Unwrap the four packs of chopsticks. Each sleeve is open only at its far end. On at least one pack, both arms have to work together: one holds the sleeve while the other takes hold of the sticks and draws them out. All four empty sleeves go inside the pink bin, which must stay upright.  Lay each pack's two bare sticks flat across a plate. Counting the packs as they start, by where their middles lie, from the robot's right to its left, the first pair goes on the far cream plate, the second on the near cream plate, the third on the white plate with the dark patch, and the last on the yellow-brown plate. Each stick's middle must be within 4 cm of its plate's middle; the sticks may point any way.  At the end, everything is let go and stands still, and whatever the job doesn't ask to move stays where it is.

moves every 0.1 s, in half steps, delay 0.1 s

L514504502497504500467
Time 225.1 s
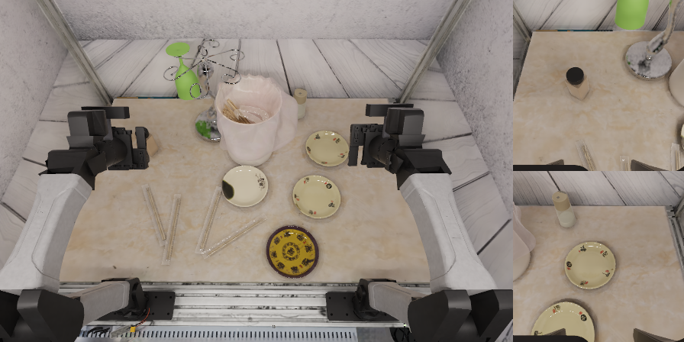C560 R570662361498568574600501502074 L418663358501571571600499499074

L528508503496510501467
L565522507488522502479
L593538510481532502500
L626560507473542504506
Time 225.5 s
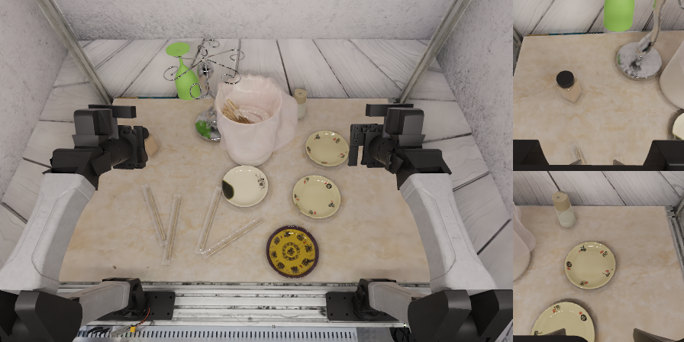C560 R570662361498568574600501502074 L424662359507570571600499491039

L643580496465548507500
L649588475463550512500
L647588462463550514500
L639588443465548517500
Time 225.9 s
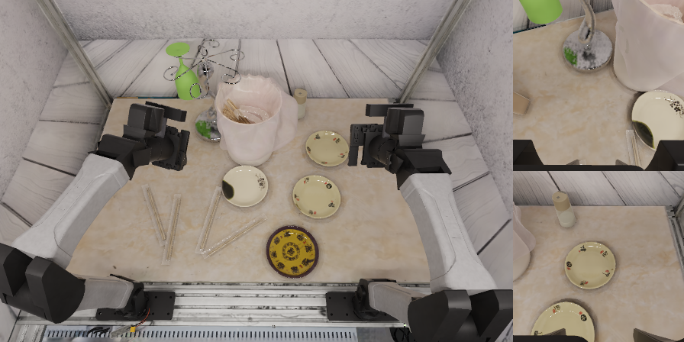C560 R570662361498568574600501502074 L449670360523577559593499464040

L633590432465548520500
L624592419466548522500
L618592411467548526500
L612594406472548525500
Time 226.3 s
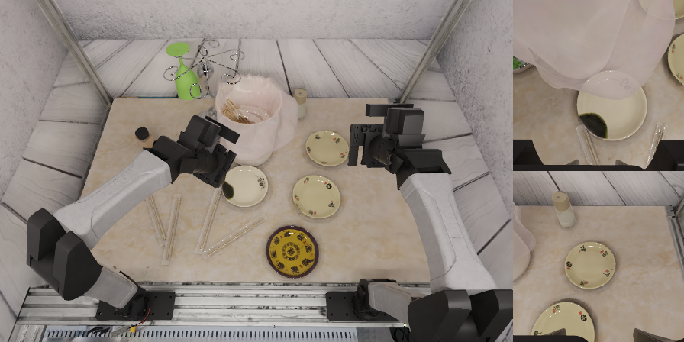C560 R570662361498568574600501502074 L474680351533585541580499440040

L609596405476546524500
L586602418482538522500
L570606434485532520500
L539600459487520518500
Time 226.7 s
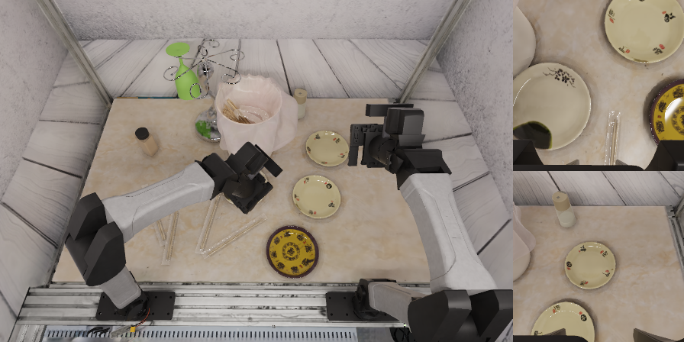C560 R570662361498568574600501502074 L493691337533591524562498422040

L517594479488512517500
L498570491493506513500
L493550495495504509500
L491536495496504508500
